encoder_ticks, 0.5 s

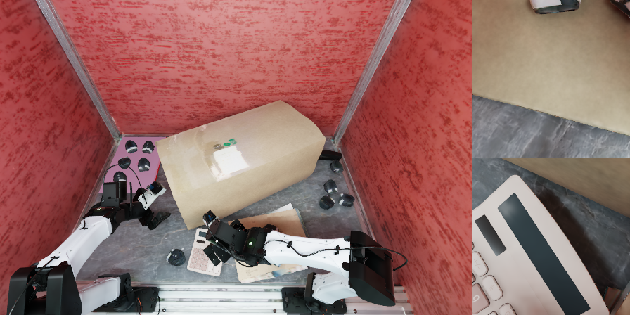R joints 70 81 50 -27 16 20, 161 0 105, 44 38 -81, 71 -71 4, 90. L joints 4 68 34 -21 35 42, 285 228 102, 52 -53 -67, -75 -66 -5, 89. Camera -122 -45 878, 64 -1 -77, 0 -100 1
2848,2965,2620,1737,2225,2272,90,2096,2816,2438,1809,2442,2524,89

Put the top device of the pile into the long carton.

2556,2645,2397,1740,2244,2229,91,2112,2766,2461,1627,2448,2643,90
